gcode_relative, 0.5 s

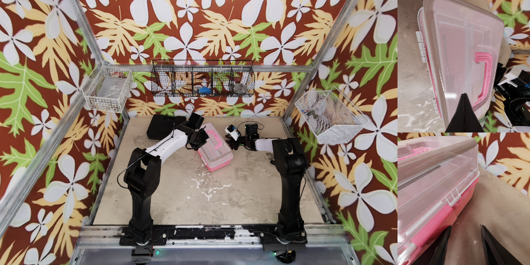R 506 -107 49, 43 76 -49, 87 -49 0, 50. L 421 27 143, 36 -44 -82, 35 -75 56, 1. Camera -108 67 878, 63 -1 -78, -1 -100 0

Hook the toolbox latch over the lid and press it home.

T1 G91 G1 X1.3 Y-0.9 Z0.8 A-0.4 B-0.3 C-0.8 S50.0
T2 G91 G1 X12.4 Y-9.0 Z22.3 A-2.8 B-3.8 C0.1 S1.8
